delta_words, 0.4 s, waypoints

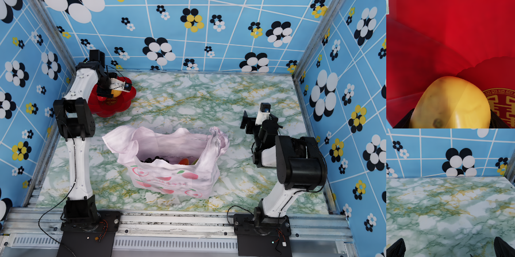R 278 796 554, 5 24 97, 100 0 -5, 92. L -376 860 740, 3 92 39, -14 40 -91, 71. Camera 900, 1 86 52, 100 -1 0

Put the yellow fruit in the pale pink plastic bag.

R right 0 L right 22 up 124 near 54 tipright 4 close 6
